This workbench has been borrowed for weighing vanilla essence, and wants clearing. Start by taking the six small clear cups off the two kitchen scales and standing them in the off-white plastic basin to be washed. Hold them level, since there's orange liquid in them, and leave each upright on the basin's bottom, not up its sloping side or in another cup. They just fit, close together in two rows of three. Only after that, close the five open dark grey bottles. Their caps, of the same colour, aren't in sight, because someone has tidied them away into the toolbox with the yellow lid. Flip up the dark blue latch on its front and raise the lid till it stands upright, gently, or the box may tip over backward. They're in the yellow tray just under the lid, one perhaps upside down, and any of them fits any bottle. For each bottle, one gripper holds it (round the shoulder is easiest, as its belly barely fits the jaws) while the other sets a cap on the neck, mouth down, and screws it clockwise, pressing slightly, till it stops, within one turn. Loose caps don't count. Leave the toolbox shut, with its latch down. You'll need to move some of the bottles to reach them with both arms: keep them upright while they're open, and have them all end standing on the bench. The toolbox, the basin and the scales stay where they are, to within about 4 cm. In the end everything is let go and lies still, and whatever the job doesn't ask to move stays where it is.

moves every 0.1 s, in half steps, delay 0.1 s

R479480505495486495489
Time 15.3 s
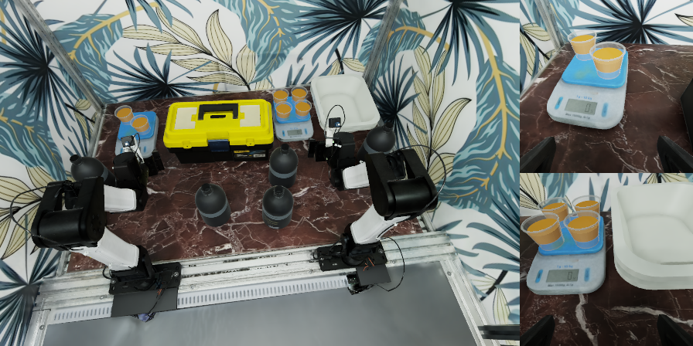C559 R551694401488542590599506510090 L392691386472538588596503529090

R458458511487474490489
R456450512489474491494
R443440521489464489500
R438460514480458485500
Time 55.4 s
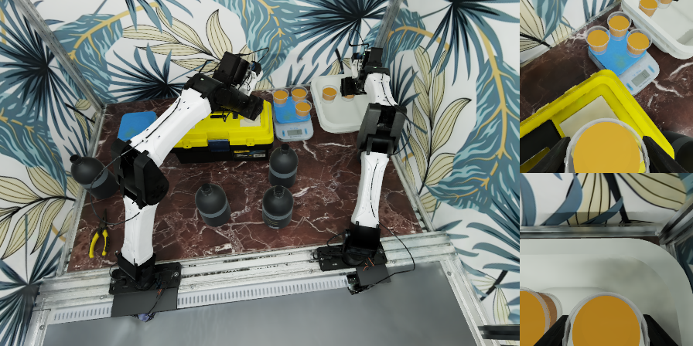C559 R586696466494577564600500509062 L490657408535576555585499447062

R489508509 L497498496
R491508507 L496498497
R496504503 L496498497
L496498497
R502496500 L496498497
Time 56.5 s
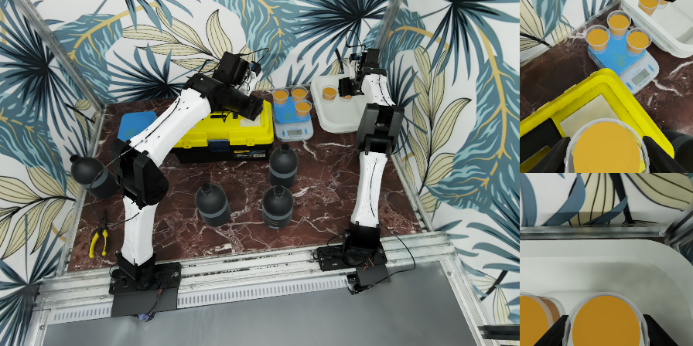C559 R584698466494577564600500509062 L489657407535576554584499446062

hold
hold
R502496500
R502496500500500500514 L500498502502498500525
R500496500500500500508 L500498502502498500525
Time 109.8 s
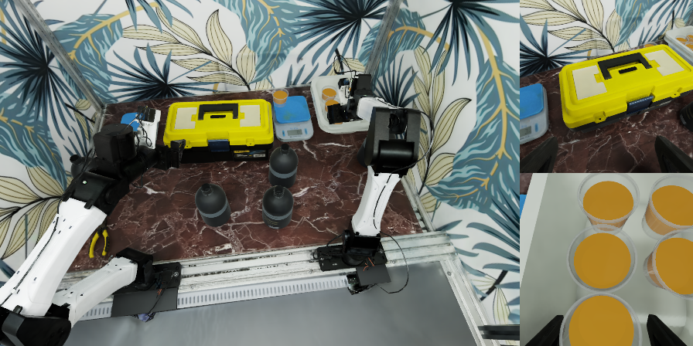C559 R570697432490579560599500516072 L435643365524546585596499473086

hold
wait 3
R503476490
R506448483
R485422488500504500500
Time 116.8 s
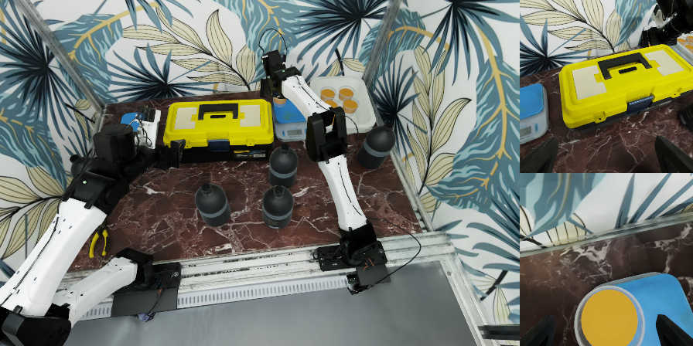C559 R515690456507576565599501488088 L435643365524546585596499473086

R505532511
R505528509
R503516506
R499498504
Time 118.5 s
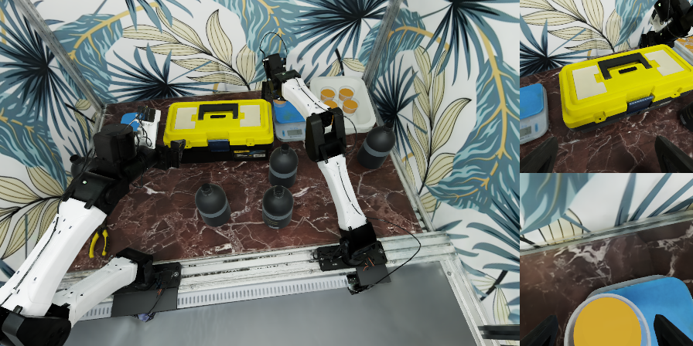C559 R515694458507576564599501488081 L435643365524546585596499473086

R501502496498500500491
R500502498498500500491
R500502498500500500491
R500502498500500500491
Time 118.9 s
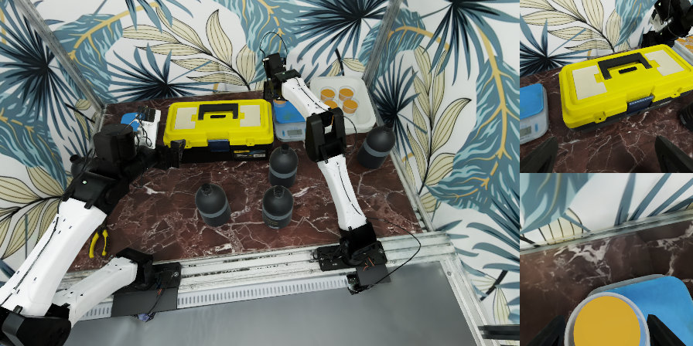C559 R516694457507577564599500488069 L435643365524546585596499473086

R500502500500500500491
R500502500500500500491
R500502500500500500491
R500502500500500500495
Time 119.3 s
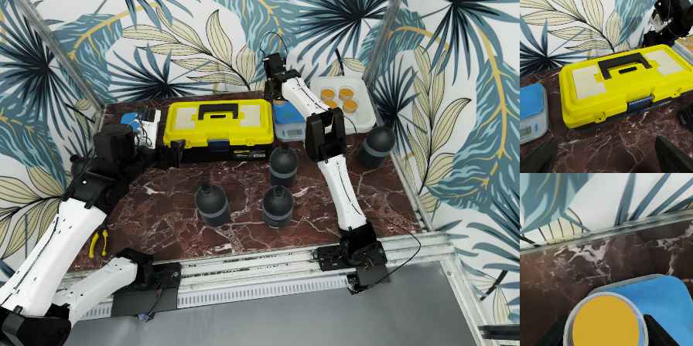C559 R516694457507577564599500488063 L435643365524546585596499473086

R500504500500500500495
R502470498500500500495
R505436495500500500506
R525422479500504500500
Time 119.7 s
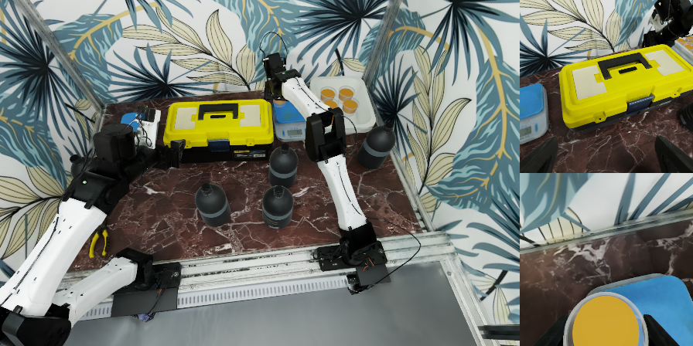C559 R516693457507577563599500488063 L435643365524546585596499473086

R545428466500506500500
R561456449494508497500
R568438454502510500500
R567416464512510504500
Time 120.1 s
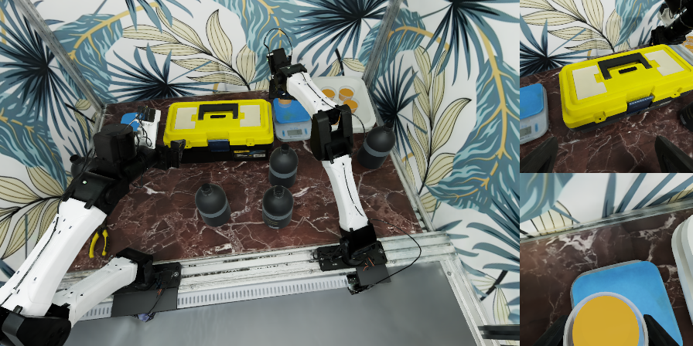C559 R523688449511581558599497486063 L435643365524546585596499473086

R561408468515510506500
R561408468517510506500
R561416466516508504500
R561428464512508504500
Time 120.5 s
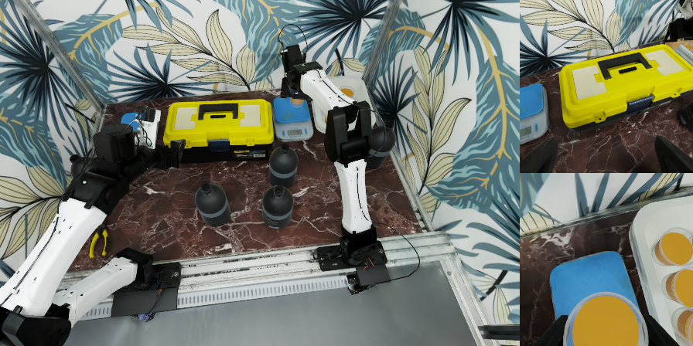C559 R534679442513579559598498481063 L435643365524546585596499473086

R567436466510508503500
R571442467510508503500
R573448467510508501500
R576458472510508501500
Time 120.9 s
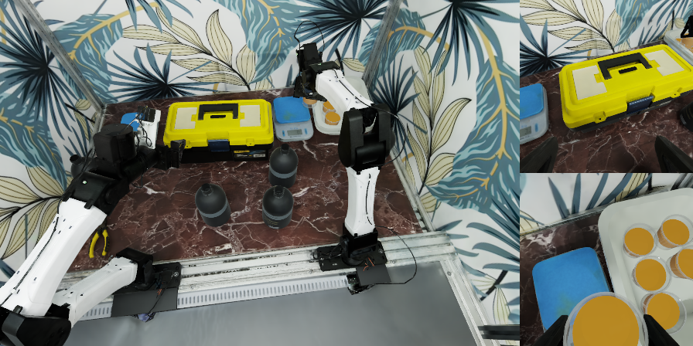C559 R545674435516579559597498476063 L435643365524546585596499473086

R580464478510508501500
R579472484510508501500
R582482491510506501500
R579490496510506501500
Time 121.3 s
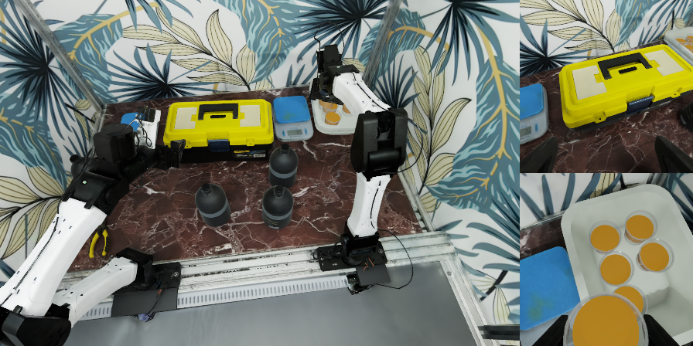C559 R559674431519579558595499470063 L435643365524546585596499473086

R577492500510504501500
R576494504510504499500
R576492506512504500500
R572490505512504500500
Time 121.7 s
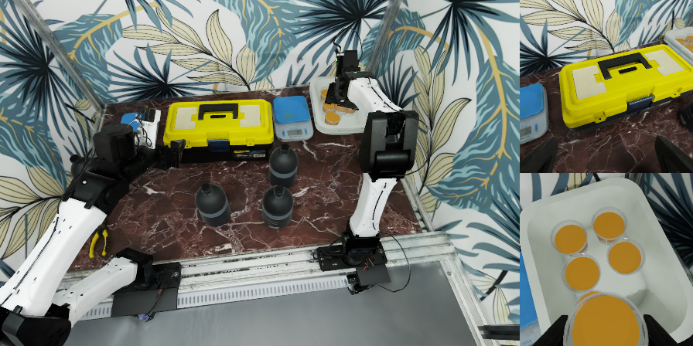C559 R571678429522580556594498466063 L435643365524546585596499473086

R550482506512502500500
R539478509512500500500
R533476510512498500500
R531480508512500500500
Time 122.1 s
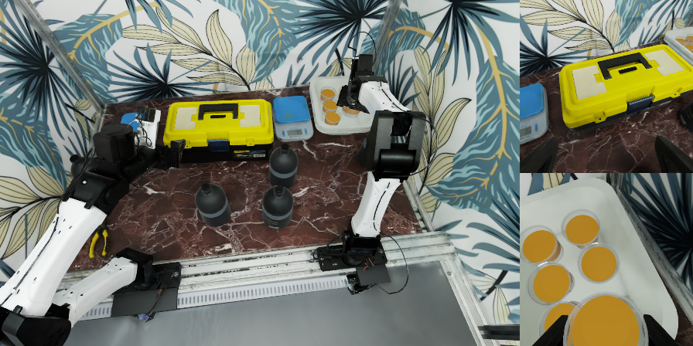C559 R581680429523579556593499464063 L435643365524546585596499473086

R532482504510500499500
R530484504510502499500
R524480505510500499500
R519480507510500499500
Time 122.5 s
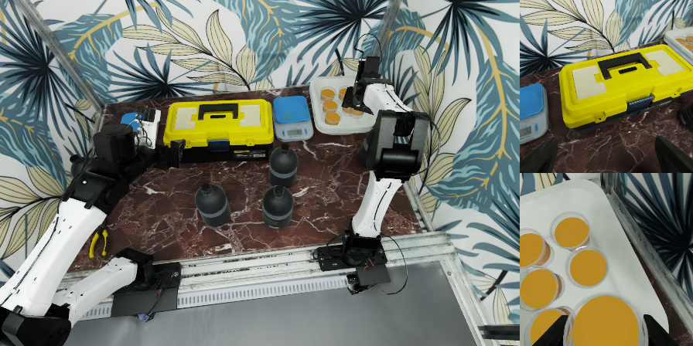C559 R585682429523579556593499462063 L435643365524546585596499473086

R517480506508500499500
R517480506508500499500
R517482506508500499500
R513482506508500499500
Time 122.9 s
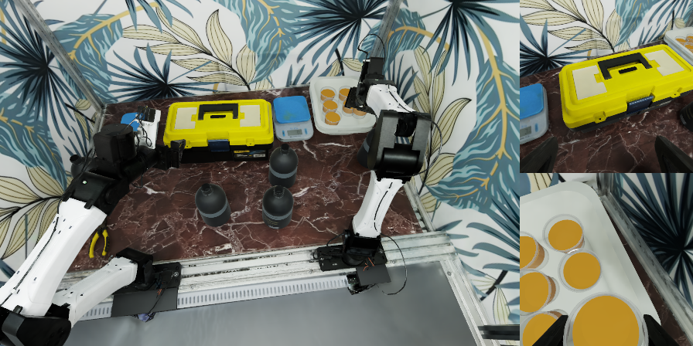C559 R587682429524579557592500462063 L435643365524546585596499473086

R507482505506500499500
R503482506506500499500
R503482506506500499500
R503482506506500499500
R503482506506500499500
R503482506506500499500
R501484504
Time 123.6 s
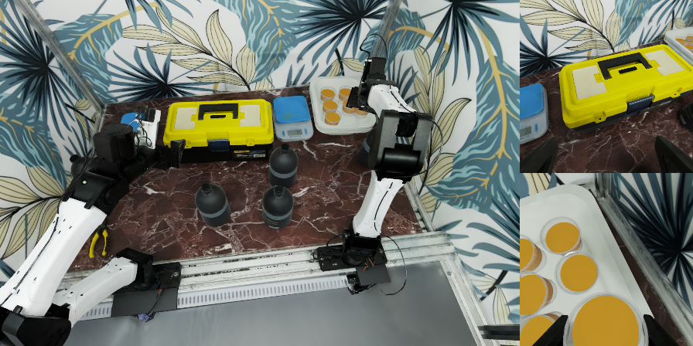C559 R588681429524578557592500462063 L435643365524546585596499473086

R501484504
R502486502
R502488500
R502492500
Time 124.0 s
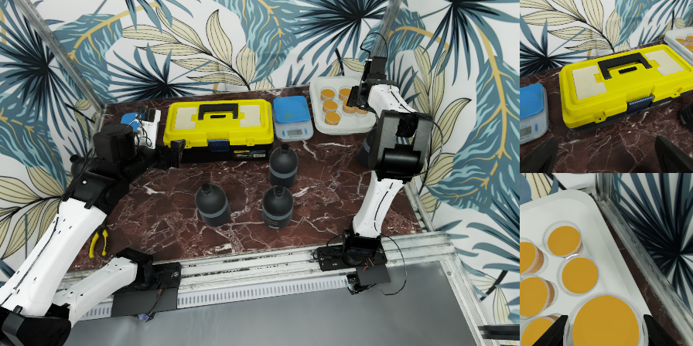C559 R589680430524577559592500462063 L435643365524546585596499473086

hold
hold
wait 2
R495530507
R492552513
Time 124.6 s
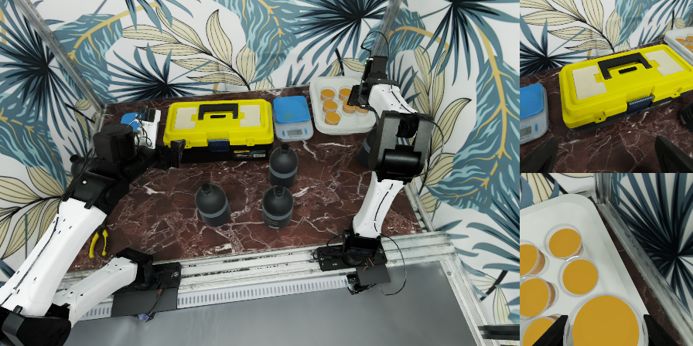C559 R589679430524576560592501462063 L435643365524546585596499473086

R492558513
R492572511
R494580511494500501500
R493586509492500501500
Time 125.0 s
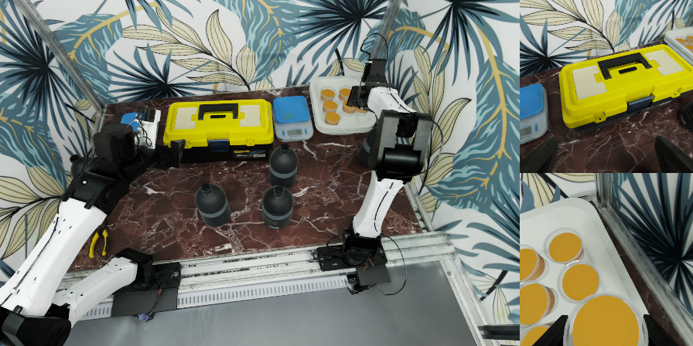C559 R589682432525574562592501462063 L435643365524546585596499473086

R493580505492500501500
R491570505492500501500
R492562503494500501500
R492560503494500501500
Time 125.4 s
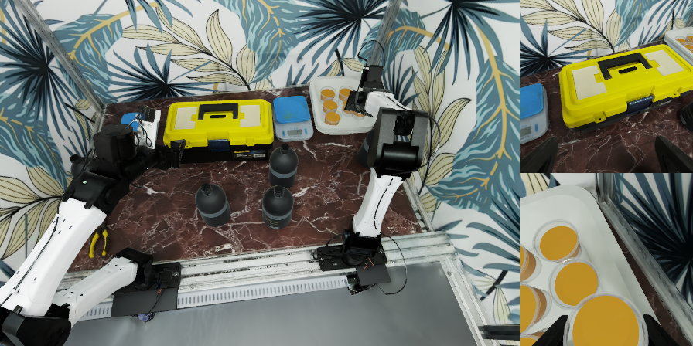C559 R589687433525575562592501462063 L435643365524546585596499473086

R490566501492500501500
R490568499490500501500
R490572497490500501500
R491568495488502500500
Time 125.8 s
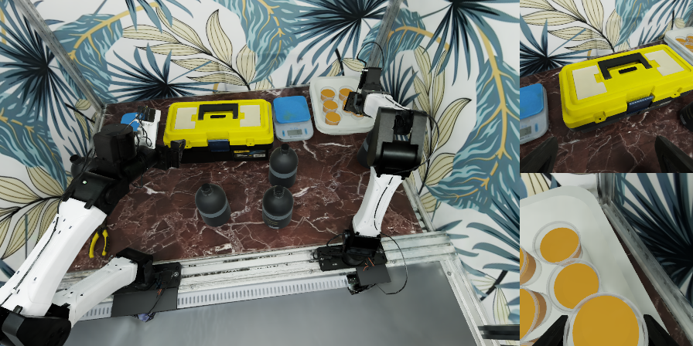C559 R589689434524573563593502462063 L435643365524546585596499473086

R491566493488502500500
R491566491486502502500
R491566489486500502500
R492566487484500502500
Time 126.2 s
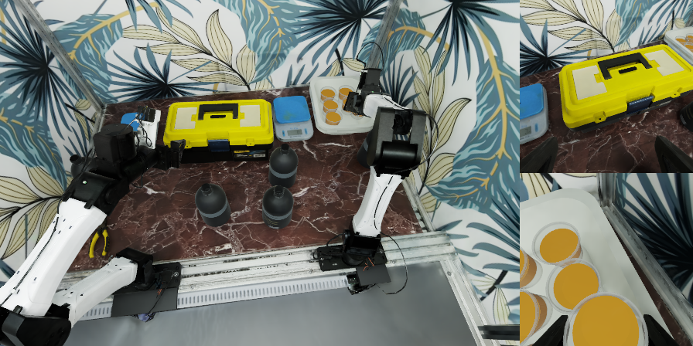C559 R589689435525572565593502462063 L435643365524546585596499473086

R490566487484500502500
R490564483484500502500
R491562479482500502500
R491562473479500503500
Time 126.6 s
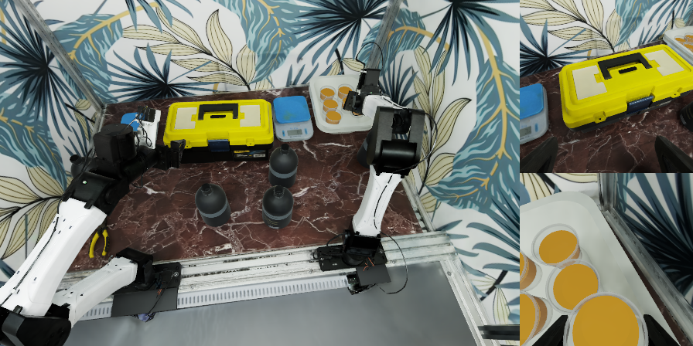C559 R589690437525570567592503462063 L435643365524546585596499473086

R491560473477500503500
R492558471477500503500
R492556469477500503500
R492556469477498503500
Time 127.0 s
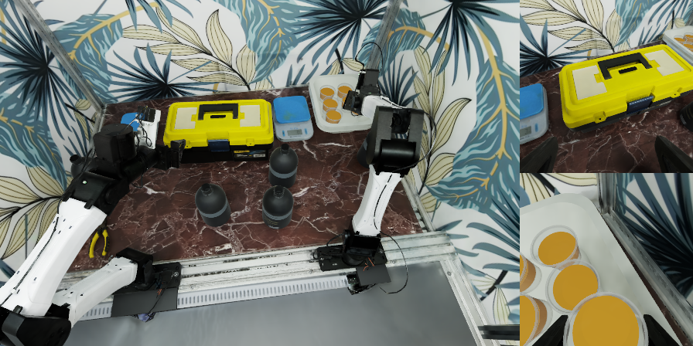C559 R589690437526569567592503461063 L435643365524546585596499473086

R492556469477498503500
R492556469477498503500
R492556469477498503500
R492556469477498503500
R492556469477498503500
R492556469477498503500
R492556469477498503500
R500500500500500500500
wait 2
R499504496
R499504496
R499504496
R499504496
R499504496
R499504496
R495498493
R491490489
R486488482494500501500
R482486480490500503500
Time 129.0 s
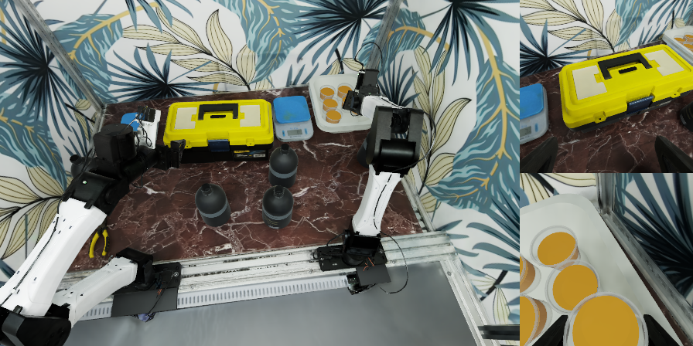C559 R589690437527569567592502460063 L435643365524546585596499473086

R481484477488500502500
R479484475485500504500
R475484477485500506500
R470480480485500506500
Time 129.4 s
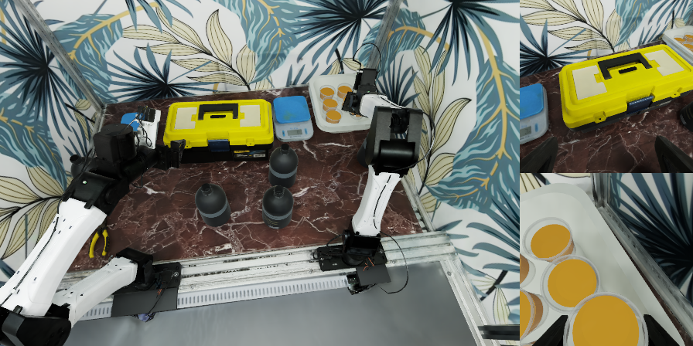C559 R588692434529574561591499458064 L435643365524546585596499473086

R484460500
R502442516510504501500
R511438524516504500500
R512436528518504500500
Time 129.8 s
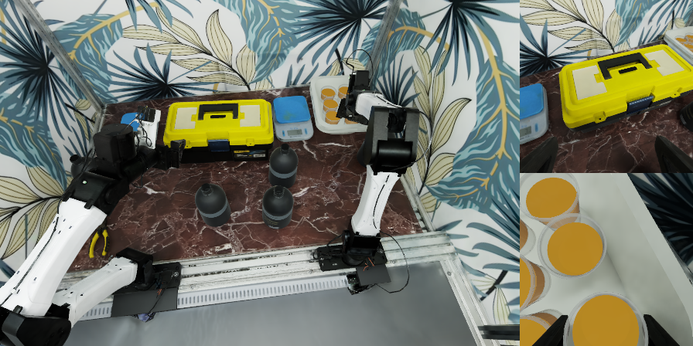C559 R583696429525582552592497460064 L435643365524546585596499473086

R512436530520504499500
R512436530520504499500
R510438530520502499500
R508442529520502499500
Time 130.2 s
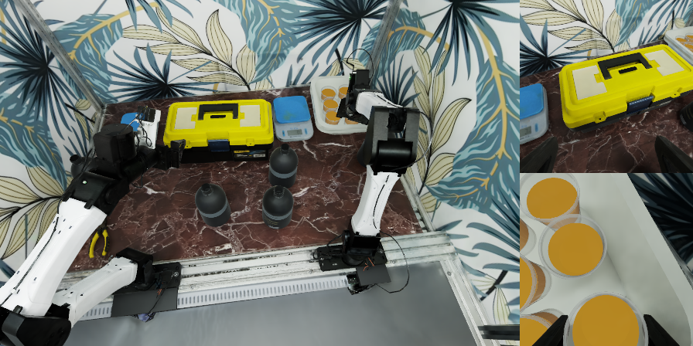C559 R583694429525582552592497460064 L435643365524546585596499473086

R505450525518502498500
R506460517514502498500
R504466513512500498500
R505470511510500499500
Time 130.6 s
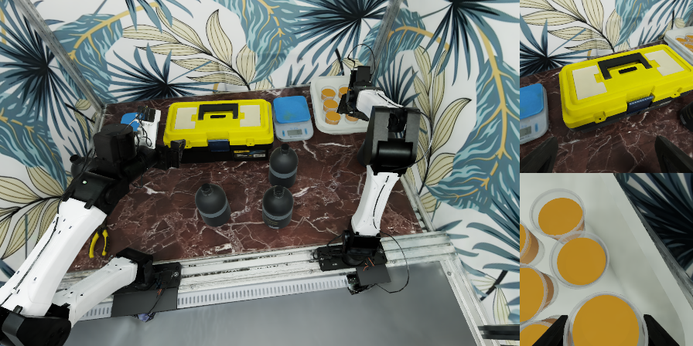C559 R583691431525579555591499459064 L435643365524546585596499473086

R505480507506500499500
R504492503
R502504500
R500506498
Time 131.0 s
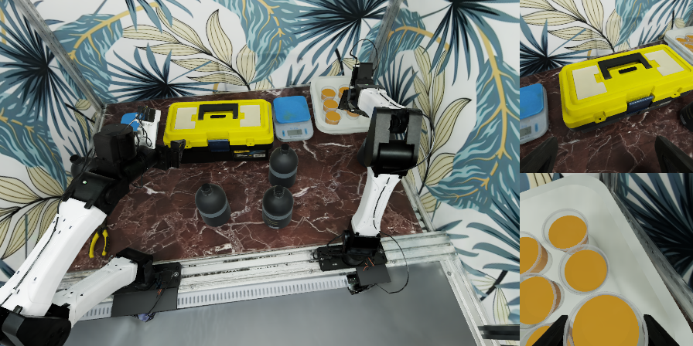C559 R584688433526577558591500459064 L435643365524546585596499473086

R500506498
R500506498
R500506498
R500506498
R500506498
R500506498
R500506498
R500506498
R500508498
R500508498
R499522492498504500500
R502536488500506500500
R502538488500506500500
R500544488
R499538494
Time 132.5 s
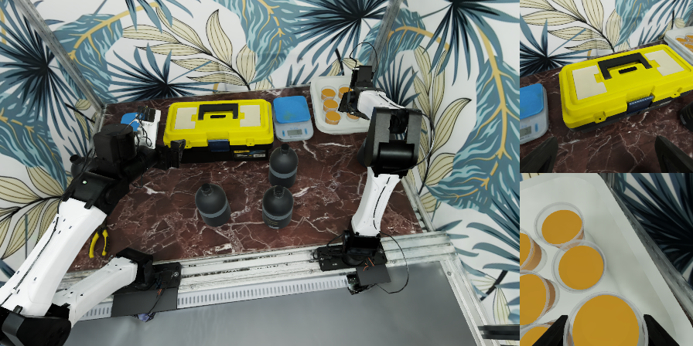C559 R584691431527578557591500458064 L435643365524546585596499473086

R499536496
R499534496
R499536496
R498538498
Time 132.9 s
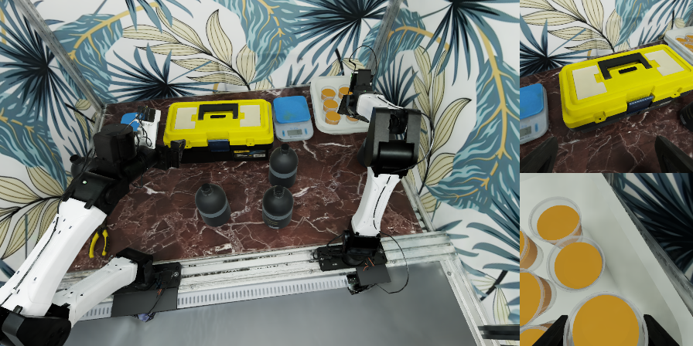C559 R584692431527576558591500458064 L435643365524546585596499473086

R499544496498504500500
R499548494
R497548494496504501500
R497542494
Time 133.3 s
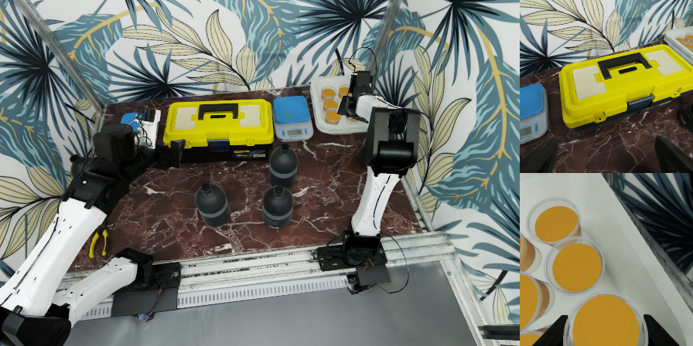C559 R585694432528576559590500457063 L435643365524546585596499473086

R497536494
R497532494
R495532493
R495532491
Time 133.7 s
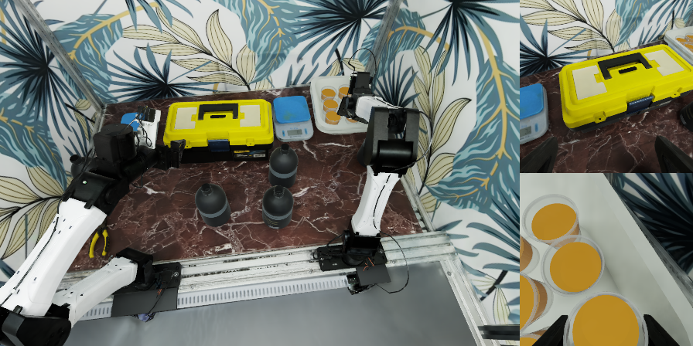C559 R585695432528576559590500457063 L435643365524546585596499473086

R497530492
R499520494
R499518492
R497518490494500501500
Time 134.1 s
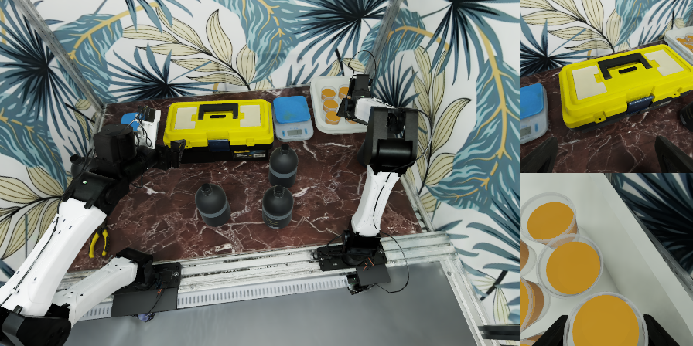C559 R585696432528575560590501456063 L435643365524546585596499473086

R498518488492500501500
R498518488492500501500
R498518488492500501500
R498516488492500501500
R500516488492500501500
R500516488492500501500
R498516488492500501500
R497514490494500501500
R497512492
